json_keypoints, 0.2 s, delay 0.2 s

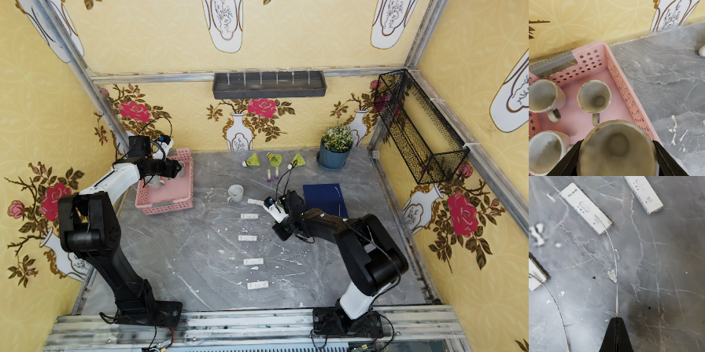R 305 -97 36, 36 37 -85, 75 -66 3, 1. L 488 327 155, 66 -14 -73, -21 -98 -1, 61. Camera -141 -87 878, 63 5 -77, 5 -100 -3
{"right": {"points": [261.4, -141.6, 138.9, 297.4, -90.1, 36.1, 313.0, -103.8, 36.8]}, "left": {"points": [408.2, 344.0, 242.8, 479.3, 287.9, 154.4, 496.6, 366.6, 155.1]}}

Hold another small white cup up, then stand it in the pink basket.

{"right": {"points": [263.7, -141.0, 142.2, 298.8, -84.8, 41.7, 314.1, -97.8, 41.7]}, "left": {"points": [410.4, 345.9, 228.4, 480.4, 292.4, 138.2, 495.7, 368.4, 138.4]}}
